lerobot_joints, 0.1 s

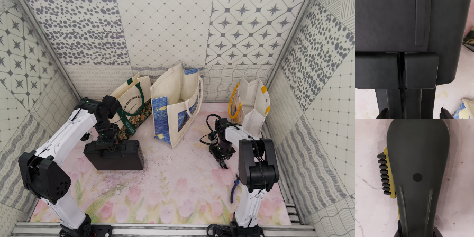R joints 6 109 71 -52 0 -20, 331 -275 17, -2 0 -100, 42 -91 -1, 26. L joints -17 102 99 -86 -2 -108, 312 220 180, 1 2 -100, 100 2 1, 49. Camera -112 -74 885, 63 2 -77, 1 -100 -1
{"right_j1.pos": 5.5, "right_j2.pos": 109.2, "right_j3.pos": 71.0, "right_j4.pos": -52.3, "right_j5.pos": 0.4, "right_j6.pos": -20.1, "right_grip.pos": 27, "left_j1.pos": -16.7, "left_j2.pos": 101.5, "left_j3.pos": 98.6, "left_j4.pos": -86.3, "left_j5.pos": -2.3, "left_j6.pos": -107.6, "left_grip.pos": 52}

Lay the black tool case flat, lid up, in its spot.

{"right_j1.pos": 5.5, "right_j2.pos": 109.2, "right_j3.pos": 71.0, "right_j4.pos": -52.3, "right_j5.pos": 0.4, "right_j6.pos": -20.1, "right_grip.pos": 0, "left_j1.pos": -16.4, "left_j2.pos": 101.0, "left_j3.pos": 97.7, "left_j4.pos": -86.6, "left_j5.pos": -1.1, "left_j6.pos": -106.8, "left_grip.pos": 53}
